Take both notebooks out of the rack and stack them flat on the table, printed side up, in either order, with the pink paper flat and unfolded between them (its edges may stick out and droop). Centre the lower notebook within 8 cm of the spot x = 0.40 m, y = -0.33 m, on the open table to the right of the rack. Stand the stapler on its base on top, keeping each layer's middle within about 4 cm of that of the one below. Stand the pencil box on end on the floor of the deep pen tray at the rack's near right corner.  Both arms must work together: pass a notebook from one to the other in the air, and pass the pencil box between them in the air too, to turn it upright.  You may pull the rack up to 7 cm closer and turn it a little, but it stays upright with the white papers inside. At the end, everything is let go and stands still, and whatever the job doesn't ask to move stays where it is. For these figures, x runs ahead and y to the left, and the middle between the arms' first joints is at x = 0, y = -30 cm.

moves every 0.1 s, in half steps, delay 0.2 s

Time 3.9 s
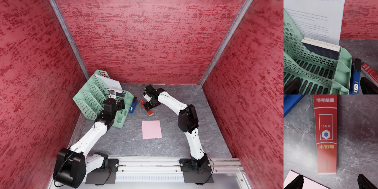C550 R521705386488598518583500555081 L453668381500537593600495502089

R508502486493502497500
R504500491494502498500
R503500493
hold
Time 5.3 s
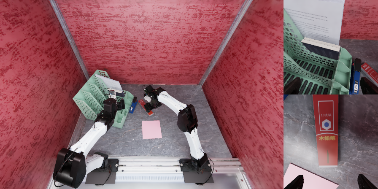C550 R521706384491599513584501555081 L453668381500537593600495502089

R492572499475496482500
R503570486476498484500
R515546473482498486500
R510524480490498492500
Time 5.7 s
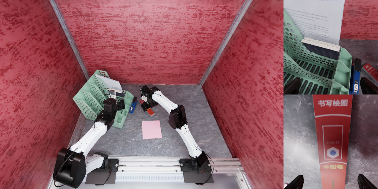C550 R518718389497600503584501555081 L453668381500537593600495502089

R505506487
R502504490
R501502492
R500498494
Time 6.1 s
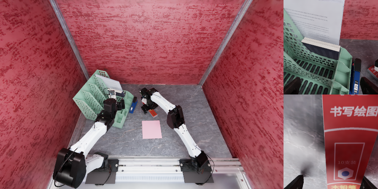C550 R519722387500600499584500555081 L453668381500537593600495502089

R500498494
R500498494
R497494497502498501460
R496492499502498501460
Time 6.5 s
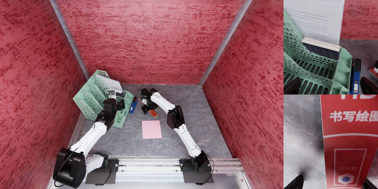C550 R519722386501600498584500555081 L453668381500537593600495502089

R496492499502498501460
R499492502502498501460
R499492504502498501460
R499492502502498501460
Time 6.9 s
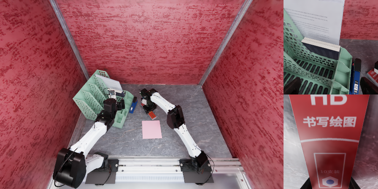C550 R519722386501600498584501555044 L453668381500537593600495502089

R499492504
R499492504
R499492504
R499492504
R499492504
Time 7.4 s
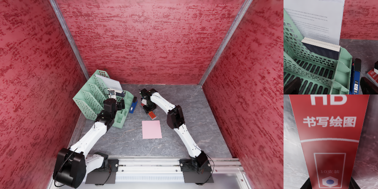C550 R519722386501600498583501555044 L453668381500537593600495502089

R499492504
R499492504
R499492504
R499492504
R499494504
R501494503
hold
